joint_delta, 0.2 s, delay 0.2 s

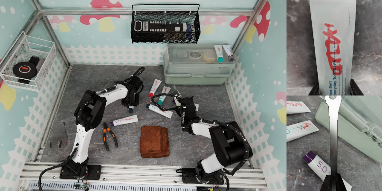R joints 19 87 29 29 18 -27, 389 -229 101, 89 -2 -46, 26 -80 54, 8. L joints -32 127 93 -44 -5 -30, 409 77 15, 23 0 -97, 0 -100 0, 32. Camera -167 -17 970, 56 2 -83, 3 -100 0

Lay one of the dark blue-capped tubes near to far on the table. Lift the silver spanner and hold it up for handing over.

R540532474670471379492 L493511498518482486518
